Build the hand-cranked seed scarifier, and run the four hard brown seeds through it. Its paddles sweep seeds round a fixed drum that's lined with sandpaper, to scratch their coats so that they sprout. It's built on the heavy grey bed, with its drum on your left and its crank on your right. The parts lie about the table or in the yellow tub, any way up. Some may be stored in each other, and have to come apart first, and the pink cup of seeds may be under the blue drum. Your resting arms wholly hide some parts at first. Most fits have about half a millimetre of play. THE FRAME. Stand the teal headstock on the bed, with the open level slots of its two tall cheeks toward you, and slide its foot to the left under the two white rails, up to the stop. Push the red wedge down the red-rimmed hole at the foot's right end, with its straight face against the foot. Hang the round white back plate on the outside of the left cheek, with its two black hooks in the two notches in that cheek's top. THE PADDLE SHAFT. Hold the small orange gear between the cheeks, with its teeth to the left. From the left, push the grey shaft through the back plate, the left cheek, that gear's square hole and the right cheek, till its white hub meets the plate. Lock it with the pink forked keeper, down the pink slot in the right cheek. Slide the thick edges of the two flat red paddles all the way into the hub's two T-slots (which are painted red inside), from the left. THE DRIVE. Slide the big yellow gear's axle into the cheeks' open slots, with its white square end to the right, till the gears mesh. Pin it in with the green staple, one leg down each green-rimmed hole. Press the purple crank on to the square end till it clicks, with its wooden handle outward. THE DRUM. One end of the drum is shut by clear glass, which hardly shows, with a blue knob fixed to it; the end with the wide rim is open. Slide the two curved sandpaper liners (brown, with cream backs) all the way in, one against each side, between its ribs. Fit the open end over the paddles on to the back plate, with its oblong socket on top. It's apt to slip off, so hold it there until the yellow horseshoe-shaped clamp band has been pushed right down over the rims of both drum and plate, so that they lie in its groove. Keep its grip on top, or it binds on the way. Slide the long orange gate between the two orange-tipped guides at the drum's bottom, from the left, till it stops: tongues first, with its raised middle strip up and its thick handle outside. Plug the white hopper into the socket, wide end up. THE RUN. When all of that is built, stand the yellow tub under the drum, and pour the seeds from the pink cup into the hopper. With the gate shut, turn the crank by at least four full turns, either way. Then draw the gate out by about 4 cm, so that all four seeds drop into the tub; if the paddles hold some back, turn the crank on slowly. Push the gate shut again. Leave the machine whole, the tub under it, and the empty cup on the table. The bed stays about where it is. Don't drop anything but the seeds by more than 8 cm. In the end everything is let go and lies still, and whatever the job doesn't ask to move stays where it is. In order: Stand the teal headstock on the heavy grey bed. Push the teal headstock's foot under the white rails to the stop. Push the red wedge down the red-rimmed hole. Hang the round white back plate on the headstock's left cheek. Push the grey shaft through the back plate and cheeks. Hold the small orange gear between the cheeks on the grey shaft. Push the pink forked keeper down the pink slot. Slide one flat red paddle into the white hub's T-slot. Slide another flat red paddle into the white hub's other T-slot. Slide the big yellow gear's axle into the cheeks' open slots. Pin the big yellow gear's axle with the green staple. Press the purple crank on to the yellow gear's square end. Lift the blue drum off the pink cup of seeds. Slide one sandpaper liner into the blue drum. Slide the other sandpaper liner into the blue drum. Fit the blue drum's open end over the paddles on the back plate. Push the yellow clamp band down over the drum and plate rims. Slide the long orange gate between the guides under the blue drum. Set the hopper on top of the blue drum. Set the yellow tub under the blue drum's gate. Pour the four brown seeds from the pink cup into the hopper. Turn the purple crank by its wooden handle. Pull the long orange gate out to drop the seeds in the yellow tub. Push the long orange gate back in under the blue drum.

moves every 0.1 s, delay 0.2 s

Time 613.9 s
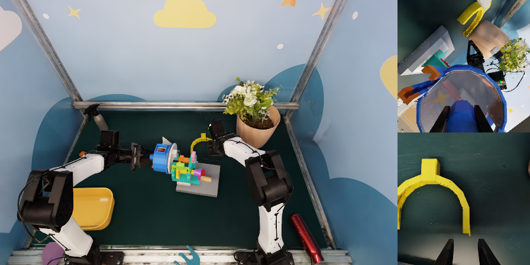C551 R525713396498586551600500503032 L458689369591535521510431571030

L507498502
L507498502
L506499502503500501490
L506499502503501501490
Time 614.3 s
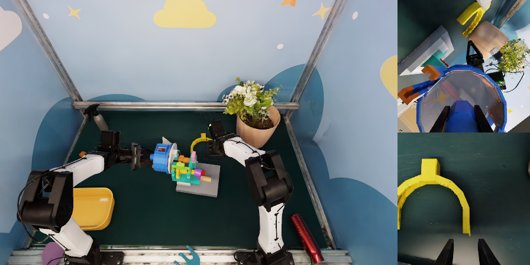C551 R525713396498586551600500503032 L458689369591535522510431572030

L506499502503501501490
L500500500500500500490
hold
hold
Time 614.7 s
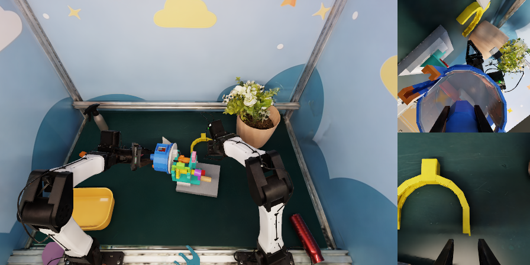C551 R525713396498586551600500503031 L458689369591535522509430571030

hold
L497497501502501502490
L494495502504501504490
L496495502503501504490
L498495502503501503490
L499495502503501502490
L499495502503501502490
L499496503
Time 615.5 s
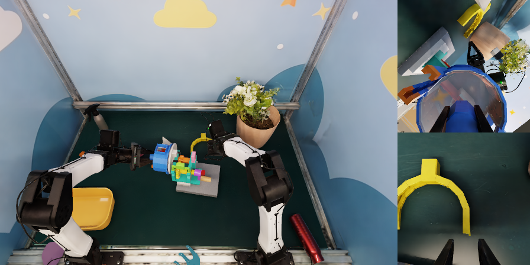C551 R525713396498586551600500503031 L458688369590537522511430571030

L499496503
L499496503
L500496502
L500497502
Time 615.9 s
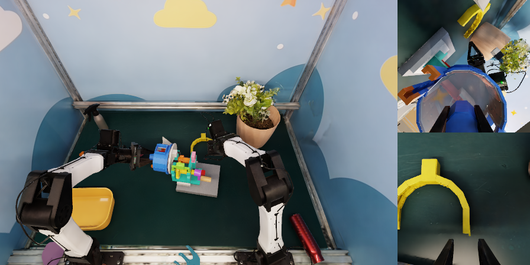C551 R525713396498586552600500503031 L457688369590538522512430570030

L500497502
L500497502
L500497501
L500498501
